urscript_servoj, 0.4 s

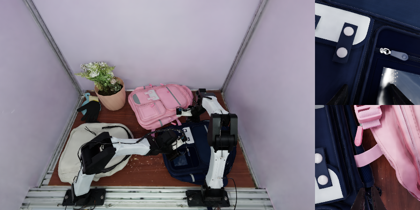R joints 0 120 96 -61 -22 -91, 420 -246 79, 8 37 -92, 100 0 9, 8. L joints -63 120 79 -10 3 4, 235 -167 48, 24 -58 -78, -92 -39 0, 57. Camera -120 -71 876, 64 2 -77, 1 -100 -1
servoj([0.0071, 2.0858, 1.6735, -1.0664, -0.3774, -1.5808]) # right
rq_move(233) # right
servoj([-1.1022, 2.1005, 1.3777, -0.1673, 0.0439, 0.0668]) # left
rq_move(86) # left

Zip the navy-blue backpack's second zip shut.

servoj([0.0559, 2.1084, 1.6700, -1.1474, -0.4236, -1.6394]) # right
rq_move(255) # right
servoj([-1.1037, 2.1240, 1.3586, -0.2115, 0.0430, 0.0704]) # left
rq_move(89) # left
